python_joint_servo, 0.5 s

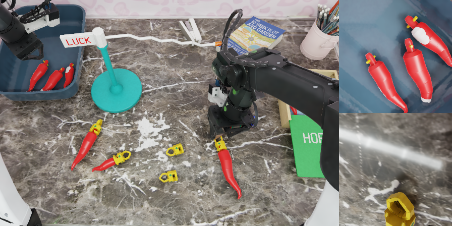R joints 24 111 79 -66 -12 9, 278 -134 49, -23 15 -96, 24 -95 -21, 42. L joints 9 125 122 -73 4 58, 478 375 149, 25 -3 -97, -73 -67 -17, 48. Camera -2 3 716, 46 1 -89, 1 -100 0
right.servo_j([0.418, 1.940, 1.381, -1.148, -0.216, 0.152])
right.gripper.move(0.042)
left.servo_j([0.162, 2.175, 2.133, -1.272, 0.066, 1.015])
left.gripper.move(0.048)

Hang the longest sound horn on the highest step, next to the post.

right.servo_j([0.426, 1.987, 1.316, -1.074, -0.225, 0.142])
